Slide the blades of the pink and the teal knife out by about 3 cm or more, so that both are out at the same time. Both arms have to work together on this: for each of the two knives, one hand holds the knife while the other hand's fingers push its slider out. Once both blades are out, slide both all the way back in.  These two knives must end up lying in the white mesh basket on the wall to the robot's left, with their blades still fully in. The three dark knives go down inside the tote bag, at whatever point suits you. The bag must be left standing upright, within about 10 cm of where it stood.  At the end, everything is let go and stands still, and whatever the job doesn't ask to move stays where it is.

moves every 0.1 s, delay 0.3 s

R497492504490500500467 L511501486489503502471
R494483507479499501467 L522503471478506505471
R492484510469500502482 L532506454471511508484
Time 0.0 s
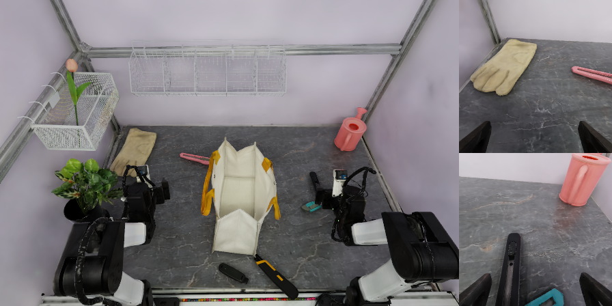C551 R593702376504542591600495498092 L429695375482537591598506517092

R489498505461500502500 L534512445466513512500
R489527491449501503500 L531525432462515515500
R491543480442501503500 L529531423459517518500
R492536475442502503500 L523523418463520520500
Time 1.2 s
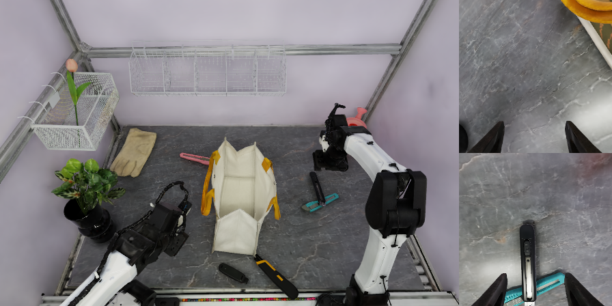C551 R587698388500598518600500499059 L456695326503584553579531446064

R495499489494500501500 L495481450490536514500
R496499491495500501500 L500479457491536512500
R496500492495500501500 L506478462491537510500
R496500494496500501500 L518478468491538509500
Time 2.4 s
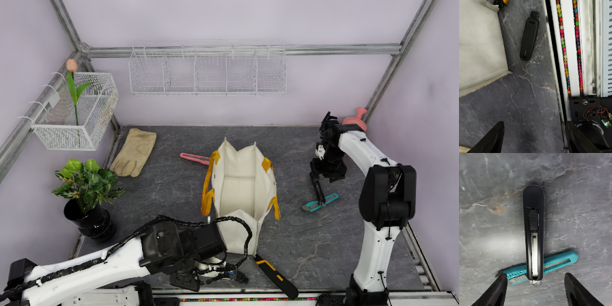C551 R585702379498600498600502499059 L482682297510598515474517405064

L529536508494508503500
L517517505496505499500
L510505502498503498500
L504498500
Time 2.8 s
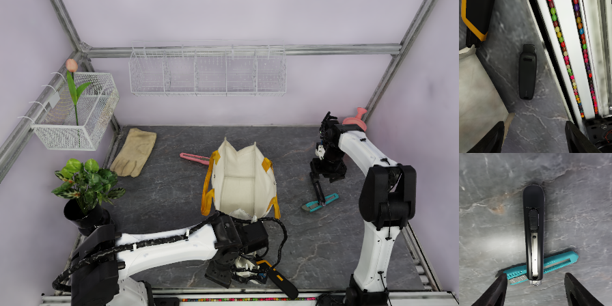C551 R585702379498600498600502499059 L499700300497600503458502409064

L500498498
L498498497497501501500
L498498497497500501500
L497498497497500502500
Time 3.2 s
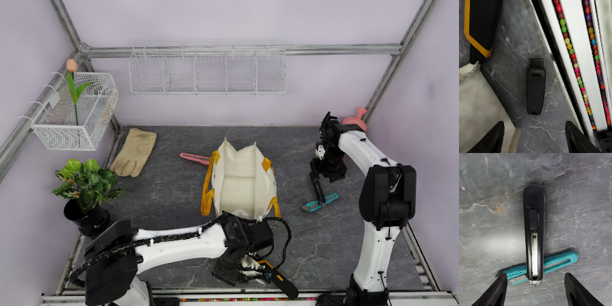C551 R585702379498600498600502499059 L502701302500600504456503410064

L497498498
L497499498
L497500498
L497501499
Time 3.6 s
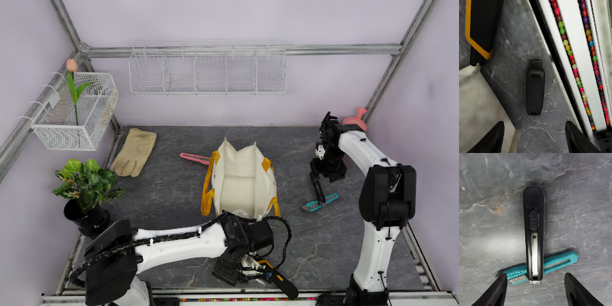C551 R585702379498600498600502499059 L502701301500600502456502410064

hold
hold
hold
hold
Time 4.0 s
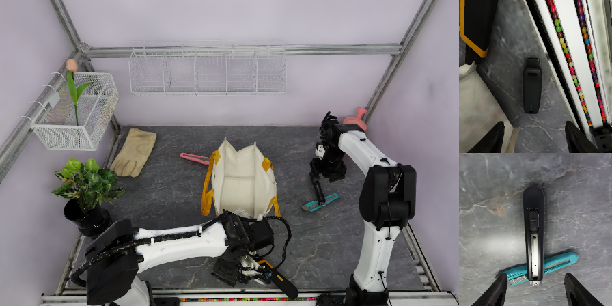C551 R585702379498600498600502499059 L501701301499600501456500410064

R499513502 L501513502
R499526505500499500500 L501525505500501500500
R499535505 L501534505
R500538503 L500538504
R500531502 L503532503501501498500
R500523502 L505526503502501496500
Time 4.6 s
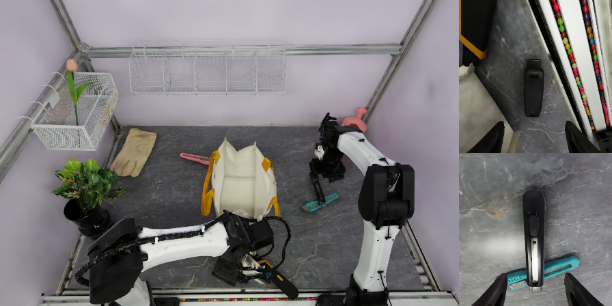C551 R585705380498600498600502499059 L501704302498600500456499410064

R500516502 L505519503502501496500
R500514501 L503516502502501497500
R499512499 L502512502
R499510498 L500511501
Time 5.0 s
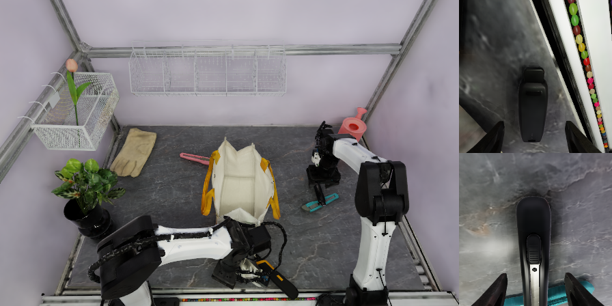C551 R585715380498600498600502499059 L500713302497600500455499411064

R500507497 L499508501
R500505496 L498507500
R500505495 L497506500
R499504495 L496506500
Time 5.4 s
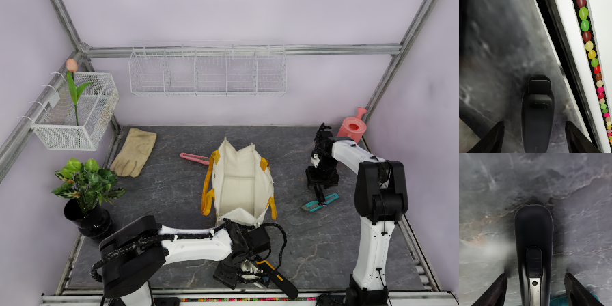C551 R585717381498600499600502499059 L502716302499600501454500411064

R500504495 L496505499
R500503496 L496505499
R500502497 L496504500
R499502497 L498503500
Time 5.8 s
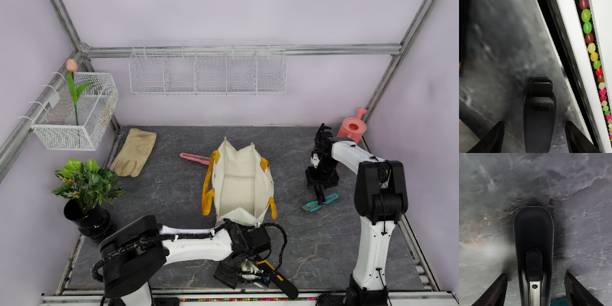C551 R585718381498600499600502499059 L502716302500600501454501411064

R499502497 L498502500
R500502497 L498502500
R500502497 L498502501
R500502497 L498502500
R500502497 L498502500
R500502497 L498502500
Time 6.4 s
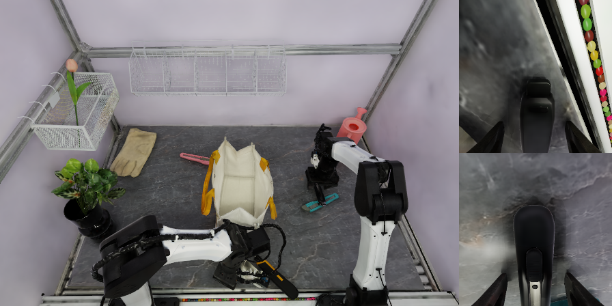C551 R585718381498600499600502499059 L501717302500600501454501411064

R500502497 L498502500
R500502497 L498502501
R500502497 L498502500
R500501497499499500460 L498502500500500501460
R500501497499499500460 L498501500500500501460
R501500497499500499460 L497501500500500501460
R501500497499500499474 L497501500500500501471
R501500497499500499474 L497501499500500501472
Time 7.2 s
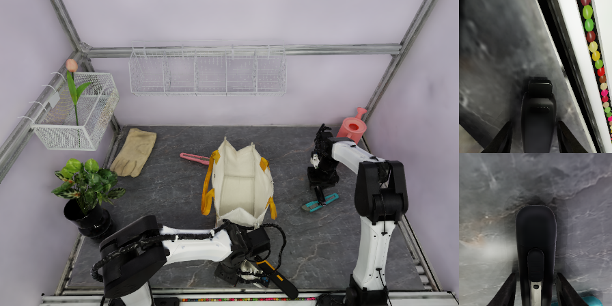C551 R585718381497600499600503500026 L502717303500600501454501411029

R501500497499500499474 L497501499500500501472
R501500497 L497501499
R501500498 L497501500
R501482498 L496483496
R500464497 L494466492
R496441493498500500490 L486445483499499501490
R492419495499500500490 L484427478500497498490
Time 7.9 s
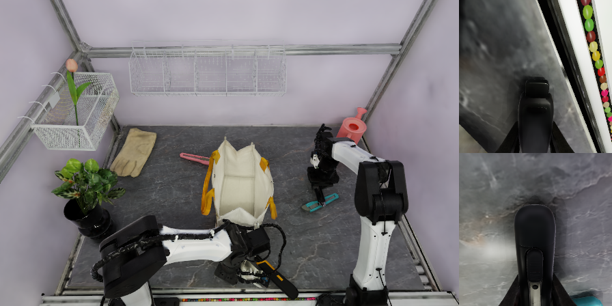C551 R585718381497600499600503500026 L502717303500600501454501411029

R480405491503501501490 L473421470499491495490
R471399482504502502490 L459424463497485494490
R463400475507505504490 L449432467494476494490
R460402475511507505490 L447436472493468492490
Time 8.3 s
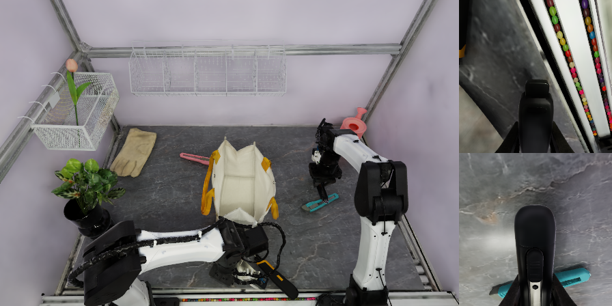C551 R583708379497600493600503500026 L498704299500600501454501411029

R459405478516509507490 L456443485493462491490
R458406481521511509490 L464447494493459489490
R457407482524511512490 L473452504494457489490
R457407483526512515490 L478455508495458488490
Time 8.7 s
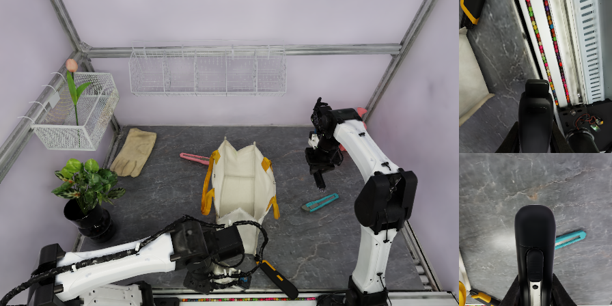C551 R572682375495600501600505501026 L485684291510600501473503404029

R454409482526511518490 L483457513496458488490
R451411482526511521490 L486457517498459487490
R444422480521510522490 L488458521499459487490
R438430479517509523490 L489459525500460486490
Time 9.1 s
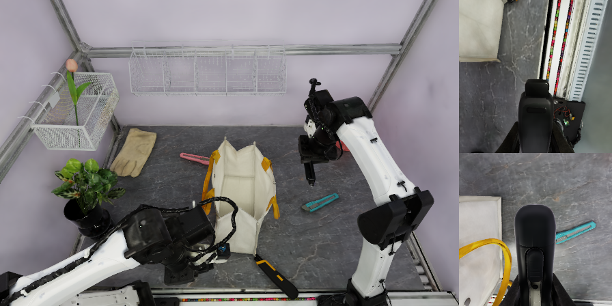C551 R557657370487597521599514497026 L476671294518598503516500401029

R432455480510507520490 L489461529500460487490
R429480483502506516490 L489463533500460487490
R430513490495505509490 L488465538500461487490
R431530496493504505490 L487468542500461488490
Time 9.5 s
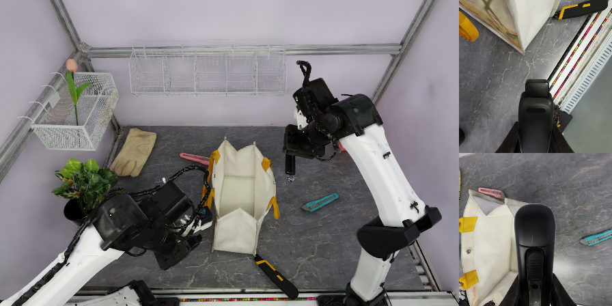C551 R537637362470587538594533499026 L471661303525596513556497417029

R445539500494504502490 L484473548500461488490
R456540504496504501490 L482476552501462487490
R474548509495505497490 L483482548501468488490
R484556512494505493490 L488483542503474489490
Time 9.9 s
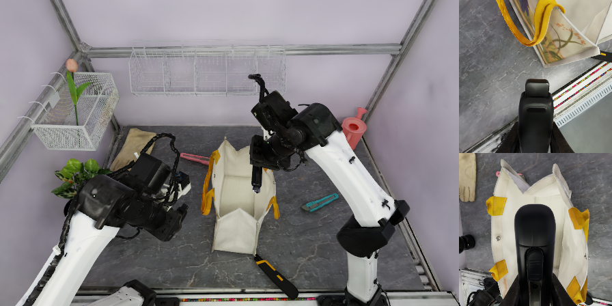C551 R515645355466590529593536497026 L465653316524595522585490449029

R490563512495504493490 L497483527505485491490
R491566511497503495490 L502483515506492493490
R491564511500503499490 L505483507507497495490
R488559513503503502490 L505483505507498496490
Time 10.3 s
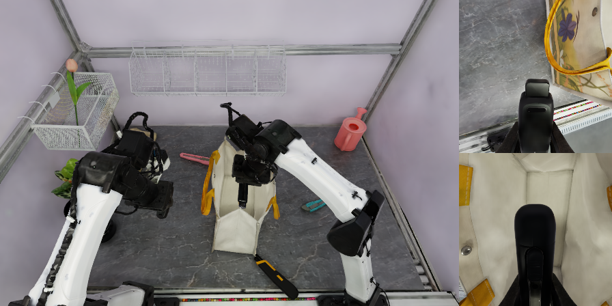C551 R509666353477596516597524492026 L458653330522595524597482481029

R485552516506503505490 L504483505507498496490
R482547518506502506490 L504483505507499496490
R482541519506502506490 L504486504506499497490
R482537518506502506490 L503491502504499498490
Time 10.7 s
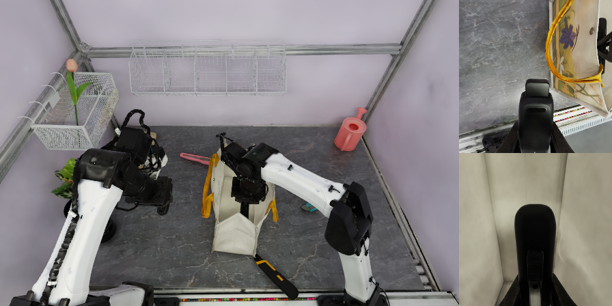C551 R512695351489599506599511489026 L458652332523594525597480485029

R484527516506502506490 L501495500
R485519515506502507490 L500497499
R485509515506502507490
R486504514506502506490
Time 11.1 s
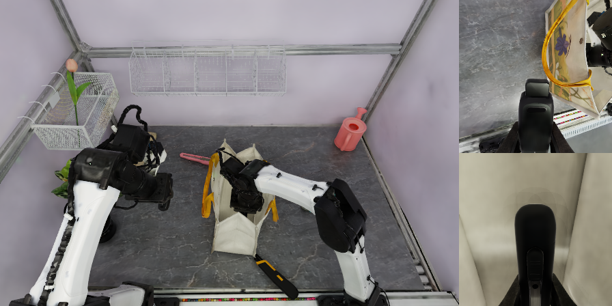C551 R512710352490599506599510489026 L459649333525592529597478486029

R487498513505502506490
R489496511504502505490
R490494510504502504490
R491494509503502504490
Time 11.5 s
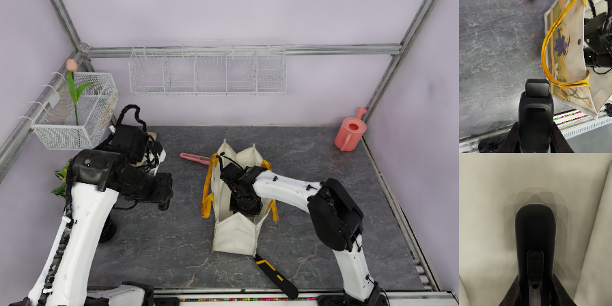C551 R510716353488599508599513490026 L459649333525592530597478486029

R492494509503502503490
R492494509503502503490
R492494508503502503490
R493493508503502503490
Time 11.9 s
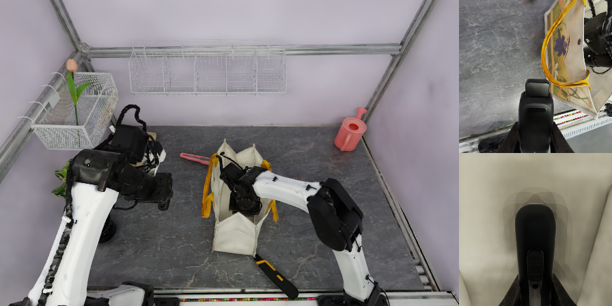C551 R510716353487599509599514490026 L459649333525592530597478486029

R494493507503501503490
R496495505
R498497502
R500497501
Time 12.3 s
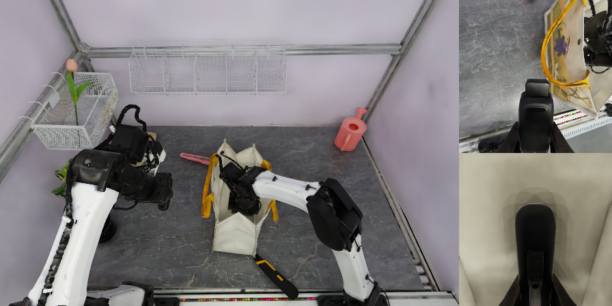C551 R509715355486598510598515488026 L459649333525592530597478486029

R500497501
R500498501
R500498500
hold
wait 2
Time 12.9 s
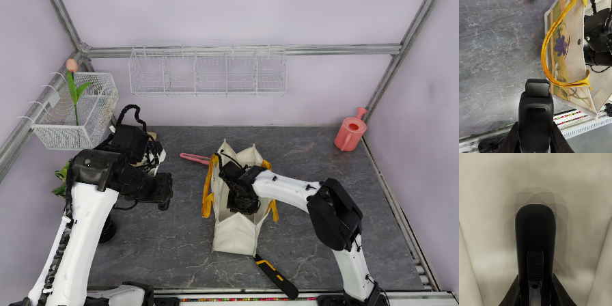C551 R508715356484598511598517488026 L459649333525592530597478486029

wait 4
R501499500500500500516
R501499500500500500516
R501499500500500500515
hold
hold
hold
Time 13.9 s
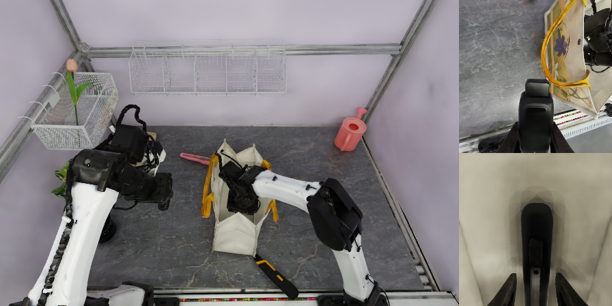C551 R508715356485598512598517488041 L459649333525592530597478486029

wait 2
R500472499501500501500
R500445499502500502500
R499420500503500503500
R499407502504500504500
R503410497503500502500
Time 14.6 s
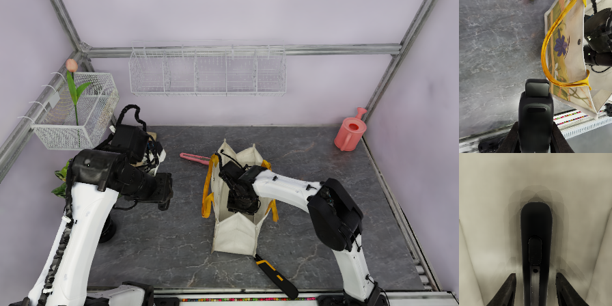C551 R508711355485598511598516488041 L459649333525592530597478486029

R508420492500500500500
R511427489500500500500
R511430489502500502500
R514442491503501503500
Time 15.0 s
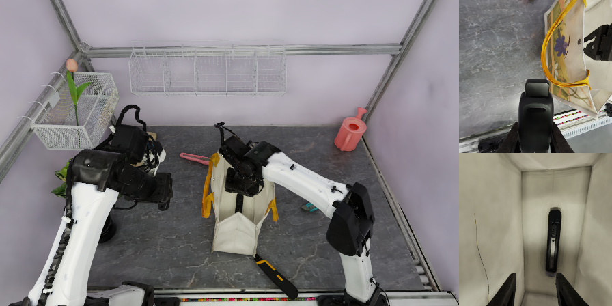C551 R504682359475595520596527490041 L459649333525592530597478486029

R516452495504502502500
R526458502506506503511 L526500510
R534455508509509504511 L551500520
R549456514512515506506 L572501530499500500490
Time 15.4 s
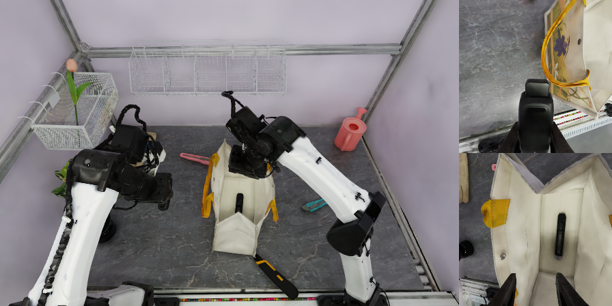C551 R506654358467590529593537493041 L459649333525592530597478486029

R558448518517518509500 L573502537499495500490
R566459519517523508500 L570501539499491501490
R568471524517527507500 L570500537500491501490
R562506529509529501500 L566504533500491501490
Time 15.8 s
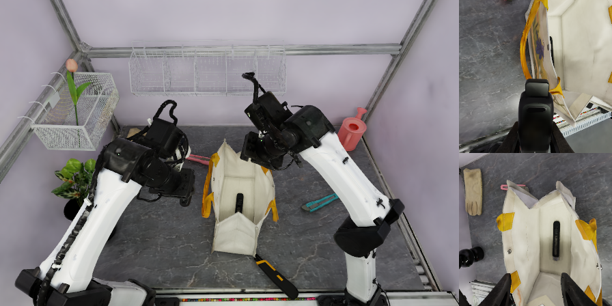C551 R517640359466585540590542488052 L476649337527593526595478478029

R556533533502529497500 L560511529498492502490
R548554532495527493500 L537536519495493506490
R545563528492525492500 L518558511492494509490
R542564520490523491500 L500576502490495511490
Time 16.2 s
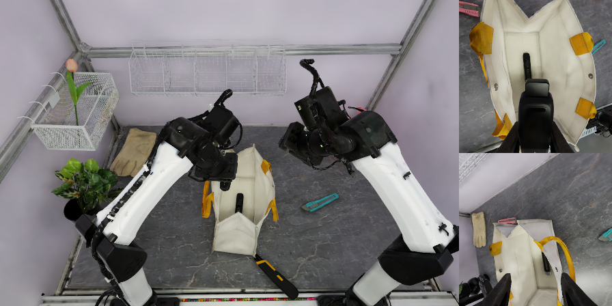C551 R542633362476578558583547471052 L502649348527592527595478480029

R542564514488522491500 L499581503492496509490
R541564508487522490500 L500579505496497506490
R542570504484521489500 L502575507499497503490
R542576498481521488500 L503569509501498502490
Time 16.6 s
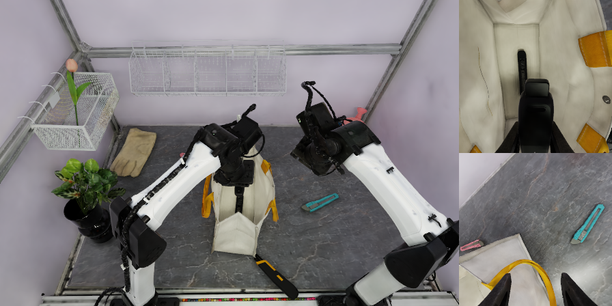C551 R558654367500586550577532445052 L508666350518597519598485485029

R543578493480521488500 L504565510501498501490
R543576491483522491500 L504558509501498502490
R542573491487523494500 L502556507500498503490
R532560499495520497500 L500545505
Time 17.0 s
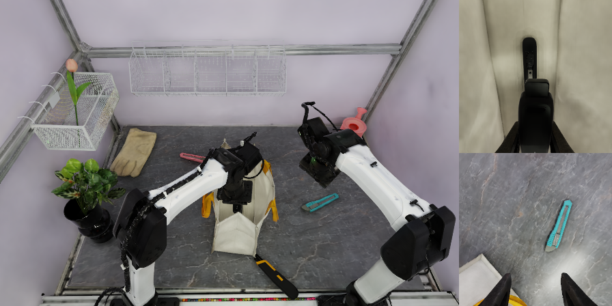C551 R572674365518593532566513426052 L508690349512598513598490486029

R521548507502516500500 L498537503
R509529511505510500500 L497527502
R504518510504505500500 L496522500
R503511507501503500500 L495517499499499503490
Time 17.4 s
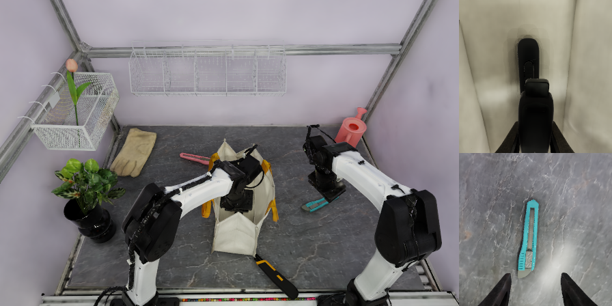C551 R585694361528595514549499413052 L509704351512599513599490486029

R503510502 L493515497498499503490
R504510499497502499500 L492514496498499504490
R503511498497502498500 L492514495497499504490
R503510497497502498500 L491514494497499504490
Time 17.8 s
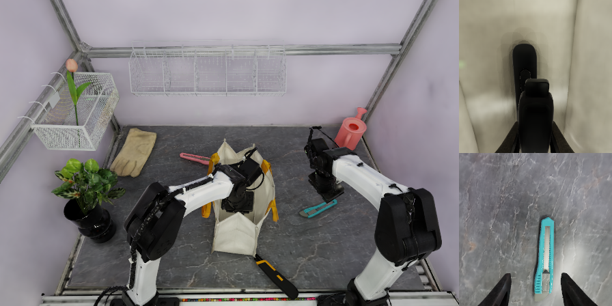C551 R585698364527594519545505411052 L510707352513598515598489486029

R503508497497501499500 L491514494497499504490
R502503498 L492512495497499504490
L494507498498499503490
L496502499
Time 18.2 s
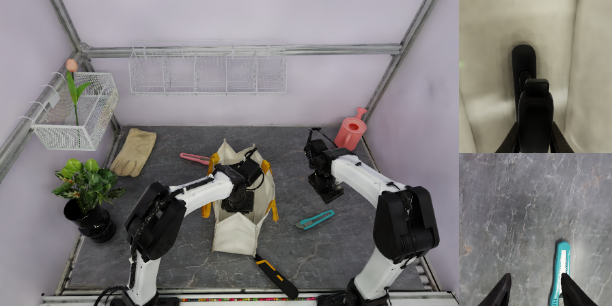C551 R586700364528594517544503410052 L510709352513598514598489486029

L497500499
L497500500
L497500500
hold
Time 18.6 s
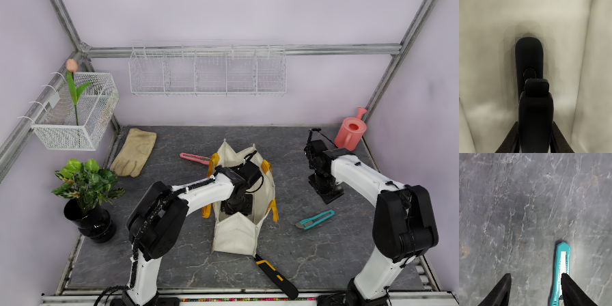C551 R586700364528594517543503410052 L509711351511599513599491487029

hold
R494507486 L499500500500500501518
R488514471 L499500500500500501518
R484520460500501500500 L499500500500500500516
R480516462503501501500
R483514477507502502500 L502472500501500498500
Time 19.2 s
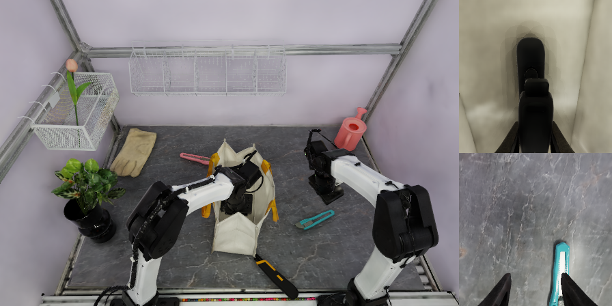C551 R586702361529595515543501410052 L509711351510599513599491487038

R488517487507503502500 L503445499503500497500
R492519497507503502500 L504418500504500495500
R494520503506502502500 L505400501507501493500
R495516506505501502500 L502395498507501493500
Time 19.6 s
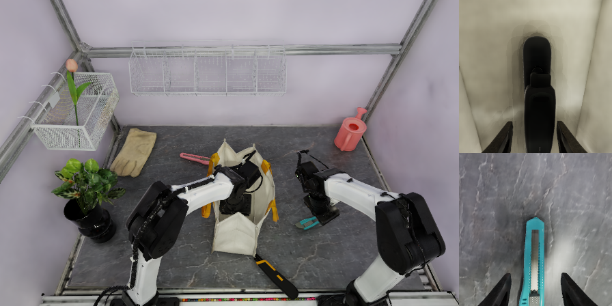C551 R582711348530595511544497410052 L508710351508599512599493488046

R496513506504500501500 L498401492505501495500
R496507504503500501500 L494409488504501496500
R497503503 L493413487504501495500
R497503501 L490422497505499493516
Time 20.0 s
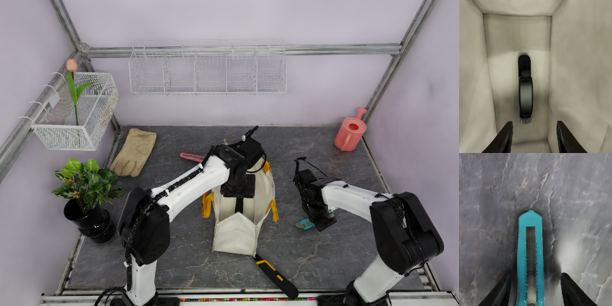C551 R581717347530594514542501409052 L511678355516596521598486487046

R498503499 L490433508506497492516
R498503499 L484449527509493490509
R498503498 L477458542512489487500
R498503498 L466464549515486487500
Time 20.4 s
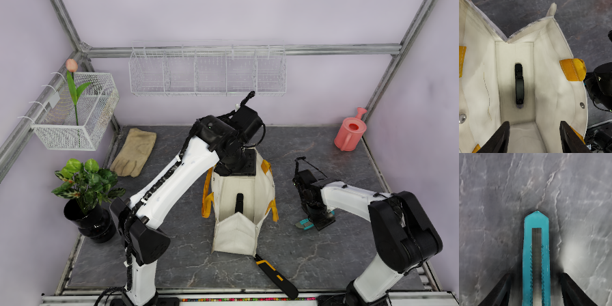C551 R581717348529594516542503409052 L510651356525592531597479486057

R498503498 L463460555519484485500
R498503498 L456460555520482486500
R498503498 L450460553520480488500
R499503497 L443470549517477492500
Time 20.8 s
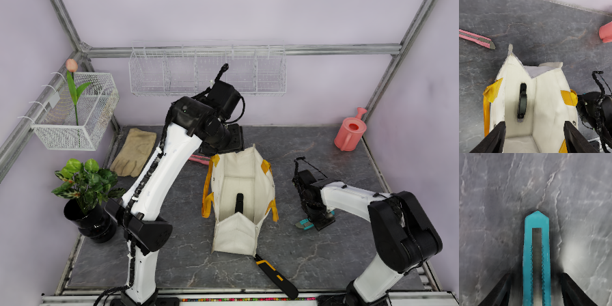C551 R581717348530594517542503409052 L498641372526585545596471501061

R499503497 L439482545514476495500
R499503497 L437498539508474498500
R499503497 L436507536505473500500
R499503497 L439517531502473503500
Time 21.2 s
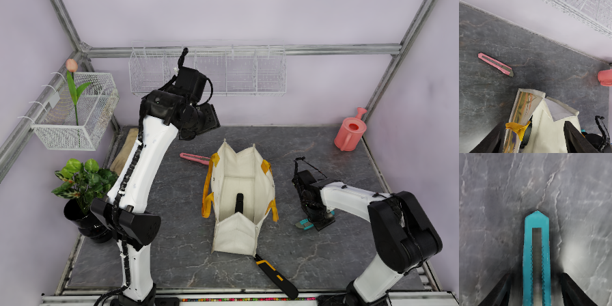C551 R581717348530594517542503409052 L481637387518579558592465518061

R499503497 L441534530498473505500
R499503497 L448554526492473507500
R499503497 L452563523490472509500
R499503497 L463568519491474512500
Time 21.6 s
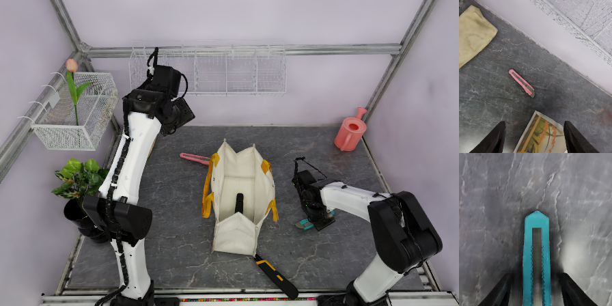C551 R581717348530594517542503409052 L456644397496580560582469547061

R499503497 L472570515491475514500
R499503497 L490571514494479516500
R499503497 L504571515497482518500
R499503497 L525567516502489518500
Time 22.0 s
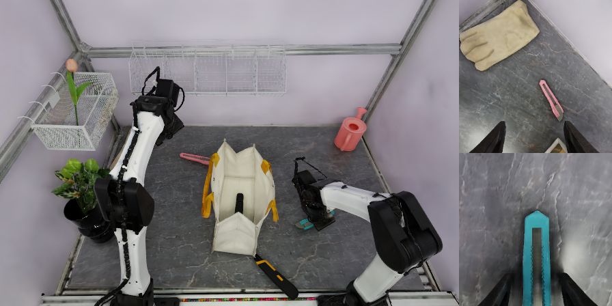C551 R581717348530594517542503409052 L444665401475586544571485569061

R499503497 L540562518506494517500
R499503497 L538546519510497513500
R499503497 L530532520511497509500
R499503497 L514514516510497505500
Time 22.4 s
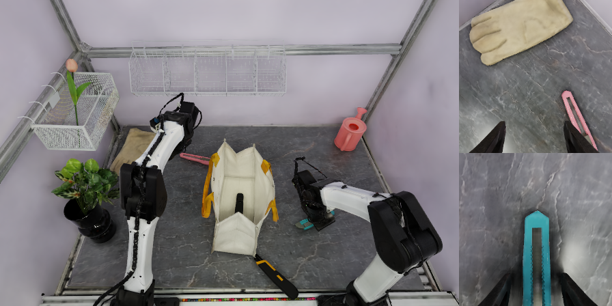C551 R581717348530594517542503409052 L445690404454583531561505579061

R499503497 L502501513508497503500
R499503497 L498492510507498502500
R499503497 L499491508506498501500
R499503497 L500492507505499501500
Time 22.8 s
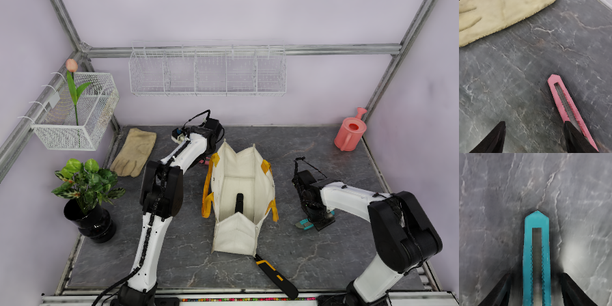C551 R581717348530594517542503409052 L456704407447578534561507579061

R499503497 L500492506504499500500
R499503497 L500493505504499500500
R499503497 L500495504
R499503497 L500498501
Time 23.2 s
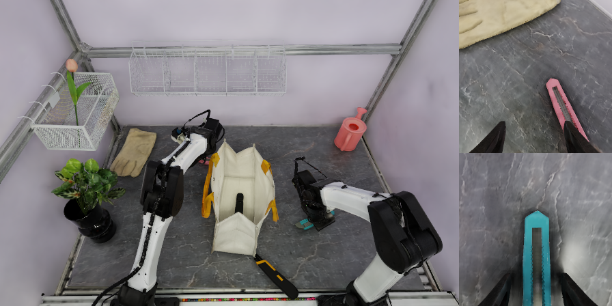C551 R581717348530594517542503409052 L456703408446576535560505580061

R499503497
R499503497
R499503497
R499503497
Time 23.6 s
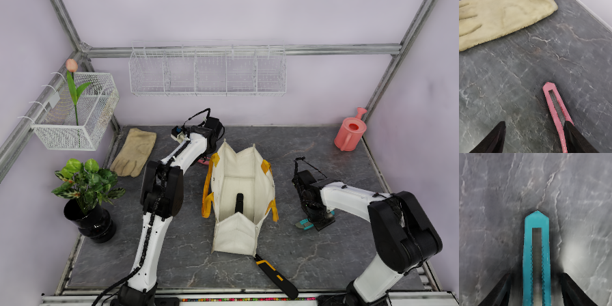C551 R581717348530594517542503409052 L456702409445575537559503581061

R499503497 L501511512494504493500
R499503497 L501523525489508487500
R499503497 L500534527488508486500
R499503497 L499548516486508490500
R499503497 L501552500485508494500
R499503497 L504547499489507496500
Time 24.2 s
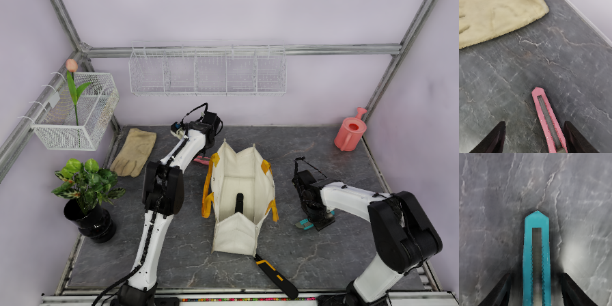C551 R581717348530594517542503409052 L455701417451578540560497580061

R499503497 L506533500493506497500
R499503497 L505525502495505497500
R499503497 L506521500496505498500
R499503497 L506519499496504498500
